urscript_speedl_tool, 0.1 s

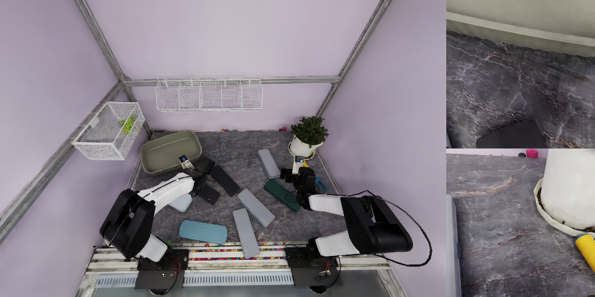R 368 712 447, 13 41 90, 99 -8 -10, 89. L -171 701 398, -39 72 57, 80 -3 60, 89. Camera 795, 0 77 63, 100 1 0

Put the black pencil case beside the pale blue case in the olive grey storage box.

speedl(in_tool([0.000, 0.000, 0.000, 0.00, 0.00, 0.00]), a=5) # right
rq_move(0) # right
speedl(in_tool([-0.049, 0.028, -0.038, 0.10, -0.21, -0.13]), a=5) # left
rq_move(0) # left
